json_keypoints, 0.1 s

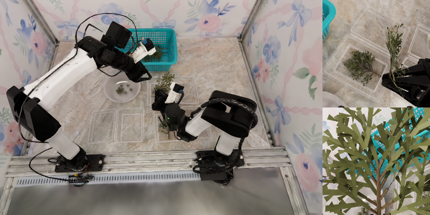R 278 -43 136, 94 34 -8, 21 -74 -64, 7. L 300 7 245, 19 -61 -77, -88 -46 14, 58. Camera -169 -39 838, 46 -2 -89, -4 -100 0
{"right": {"points": [165.6, -82.9, 146.3, 275.3, -32.6, 144.7, 280.9, -52.4, 127.7]}, "left": {"points": [276.5, 79.9, 337.2, 265.2, -11.2, 250.7, 333.8, 24.4, 239.4]}}

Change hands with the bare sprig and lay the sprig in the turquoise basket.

{"right": {"points": [165.6, -82.9, 146.2, 276.0, -35.1, 142.4, 280.2, -50.0, 129.7]}, "left": {"points": [275.9, 52.5, 325.9, 258.7, -39.3, 241.0, 329.6, -8.4, 229.2]}}
